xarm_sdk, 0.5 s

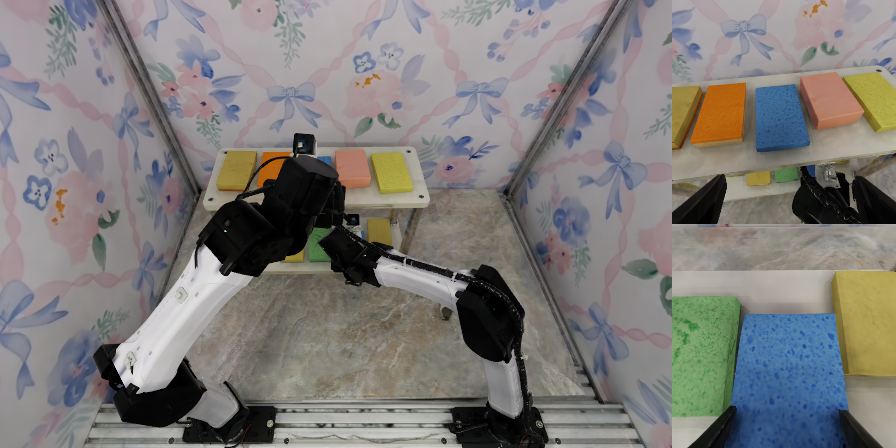R 397 23 113, 70 -1 -71, 0 -100 1, 63. L 317 117 439, 89 -9 -45, -10 -99 -1, 91. Camera -113 69 872, 63 0 -78, 0 -100 0
right.set_servo_cartesian([397.0, 23.2, 112.7, 179.3, -44.4, 0.3])
right.set_gripper_position(582)
left.set_servo_cartesian([317.5, 116.6, 439.4, -178.2, -63.1, -7.6])
left.set_gripper_position(843)

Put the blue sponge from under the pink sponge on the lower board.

right.set_servo_cartesian([435.7, 20.0, 77.6, 179.3, -44.2, 0.6])
right.set_gripper_position(784)
left.set_servo_cartesian([317.6, 116.5, 439.6, -178.2, -63.1, -7.6])
left.set_gripper_position(847)
